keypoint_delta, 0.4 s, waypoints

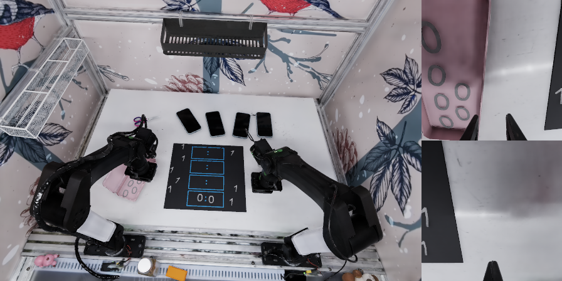R 209 806 310, 0 100 -1, 100 0 -3, 0. L -236 820 359, -1 100 -2, 98 1 -19, 27. Camera 872, 2 83 55, 100 -2 0

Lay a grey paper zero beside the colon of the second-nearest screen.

R500500500500500500500500500 L463513510494499499507499510
